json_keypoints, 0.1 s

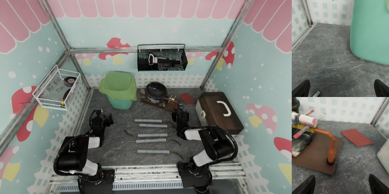R 384 -296 94, 89 -28 -35, -23 -96 18, 79. L 389 299 92, 94 5 -34, 7 -100 4, 95. Camera -108 29 908, 63 -6 -77, -8 -100 2
{"right": {"points": [276.8, -262.1, 136.8, 395.3, -249.1, 85.5, 372.2, -343.4, 103.3]}, "left": {"points": [277.0, 292.9, 133.1, 393.3, 241.3, 94.1, 385.7, 355.9, 89.4]}}

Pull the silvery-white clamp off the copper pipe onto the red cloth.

{"right": {"points": [293.9, -189.3, 160.8, 411.1, -205.8, 114.7, 373.4, -280.0, 120.8]}}
